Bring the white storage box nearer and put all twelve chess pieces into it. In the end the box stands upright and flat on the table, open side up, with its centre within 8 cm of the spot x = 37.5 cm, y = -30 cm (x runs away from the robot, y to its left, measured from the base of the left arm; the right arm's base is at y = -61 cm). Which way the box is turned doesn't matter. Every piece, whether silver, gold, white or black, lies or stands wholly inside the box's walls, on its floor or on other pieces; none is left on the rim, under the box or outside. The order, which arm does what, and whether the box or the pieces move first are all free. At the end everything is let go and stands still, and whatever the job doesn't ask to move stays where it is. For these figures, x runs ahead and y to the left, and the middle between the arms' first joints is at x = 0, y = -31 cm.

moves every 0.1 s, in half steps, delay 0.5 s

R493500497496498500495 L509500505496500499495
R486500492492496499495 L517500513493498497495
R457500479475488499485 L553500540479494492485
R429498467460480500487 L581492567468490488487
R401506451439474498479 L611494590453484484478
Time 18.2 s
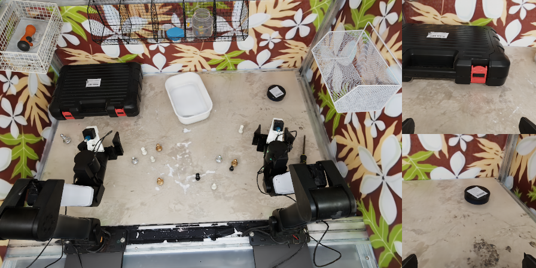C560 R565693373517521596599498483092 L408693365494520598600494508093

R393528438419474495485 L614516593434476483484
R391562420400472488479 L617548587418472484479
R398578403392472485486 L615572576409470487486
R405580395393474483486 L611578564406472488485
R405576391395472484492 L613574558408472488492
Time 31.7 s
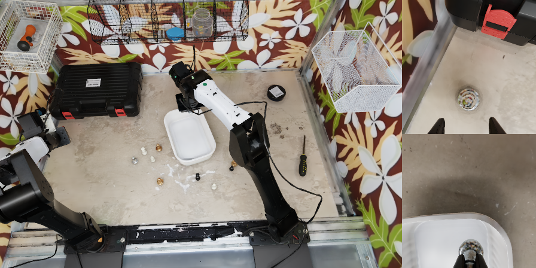C560 R487696399489594534597503523012 L360704369476578557591498540040

hold
hold
R502512494498500499490
R504524489496500499490
R505546487 L496512499
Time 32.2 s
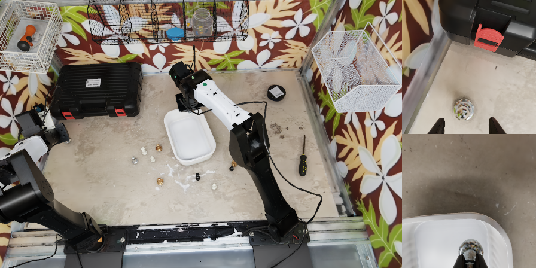C560 R487696399489594534597503523012 L360702372478576562592496538040

R501552492497500501490 L493526502500498500500
R494548500 L491548507
R488536510508500507490 L490568509
R484526513509500510490 L495572507
R486516514509500510490 L497562503
R487504512508500507490 L499538502
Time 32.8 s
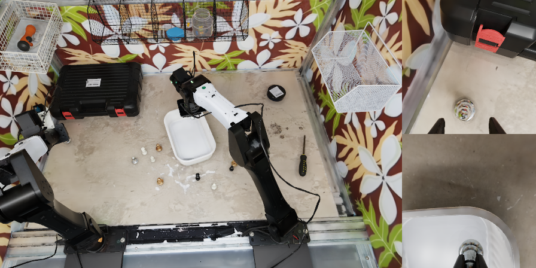C560 R489704396493596529597500523012 L359701372477575562592496538040

R490504505504500506490 L501522498
R494504500 L504516495
R496504499 L505518491
R497504497 L506520489
R498504495 L506522489
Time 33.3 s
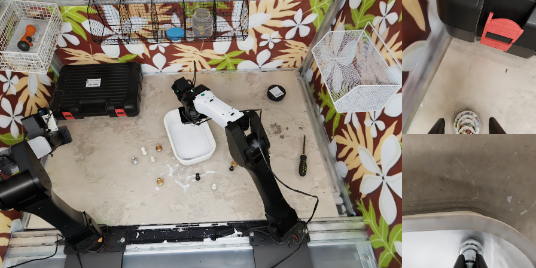C560 R489713396492595530597501523012 L357710374477575562592496538040

R498504495497500501514 L506520489494498498461
R498504493497500501513 L505516493496498499460
R500504496497500501511 L504508495498498499482
R496500499 L504508495498498499487
R495494502 L504508495496498499487
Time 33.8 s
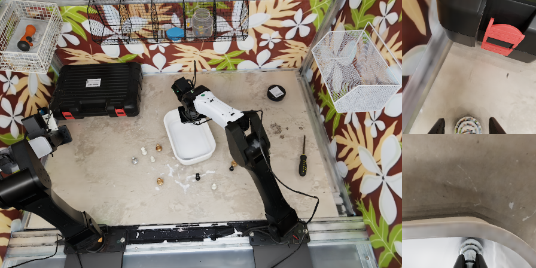C560 R488713397491594532597502523012 L357710375477574563592497538040

R495494502 L502508494496498499487
R495476502 L510500495
R497458503 L520492497
R497424503 L565474503493500497490
R500396500 L608456509491502495490
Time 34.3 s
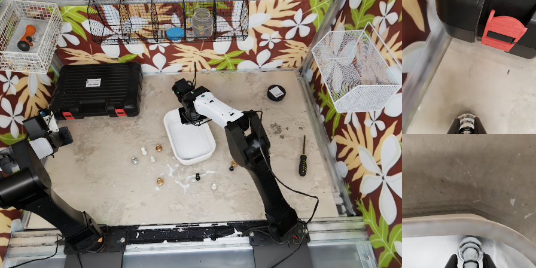C560 R488714396491595530597502523024 L357712375477574563592496538014

R504388491 L653434515491502495490
R510394478 L664414518493500495490
R520432437494500493500 L662402519494494498490
R524458402492500493500 L654394522496490499490
R529476357494500493500 L650398523496488499490
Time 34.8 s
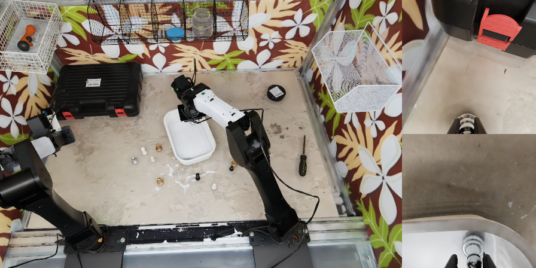C560 R487708398489594532597503523024 L362711375476576561592498539014

R521464343 L650408517496486499490
R517456342511502504507 L650428512494484498490
R513454349516504508507 L650456512490484498490
R515472354516506508511 L646484509485486499490
R520490351512506507508 L646492509487486499490
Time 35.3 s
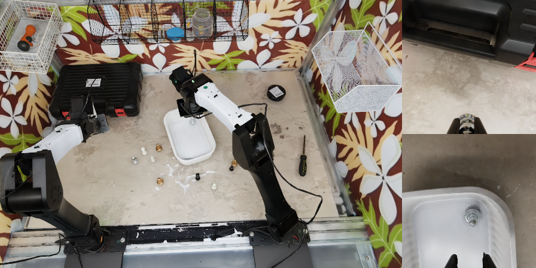C560 R489697389491596528597502523024 L399699381484581557595498530014

R521514367511508504506 L648490511489488500490
R519530383511510504500 L649484514492488499490
R513534428511512504500 L632494512494488500490
R509528465511512504500 L613508507493488502490
R500506500512512507500 L563518498492490503490
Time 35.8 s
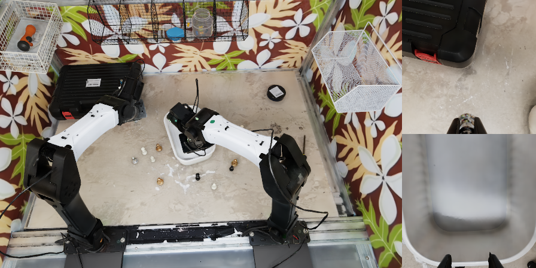C560 R493695352491596526596502527036 L436690387486583554596497529014

R500492511512508507500 L527522495494490504490
R499484513511504504500 L498508493498492506490
R503486510510502502500 L491490501501492503490
R506486507508502501500 L493482506504494501490
R506486507508502501500 L493480506504496501490
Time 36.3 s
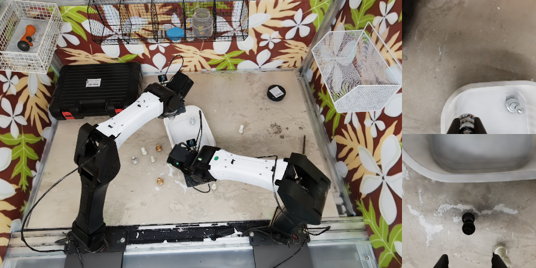C560 R496703330492596526597501526040 L469692392489586550596496529014

R507488505506500500500 L495482507506496502490
R505492504 L494484504505496504490
R504498501 L496486505
L496490505
L497496503
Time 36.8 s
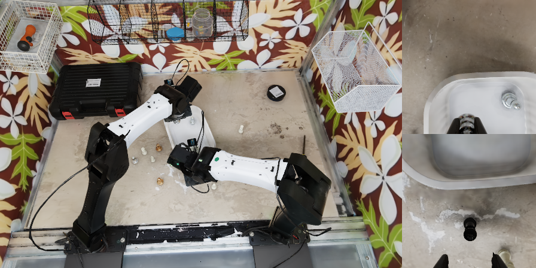C560 R496703331490595529597503523040 L471696390486588546595498531014

hold
hold
hold
hold
hold
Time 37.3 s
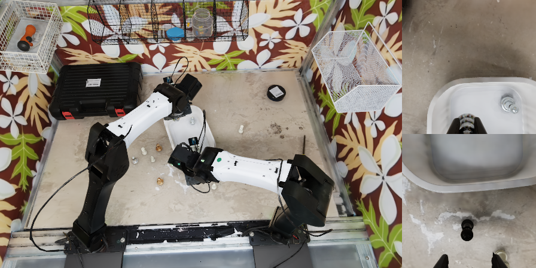C560 R496701332490594532597503522040 L471693391485586548594498533014

hold
L502510501
L501524503
R498516499 L501548503
R496530500 L500574500
R491552507 L500586500
R484566515 L503582503
R482566519 L506564507
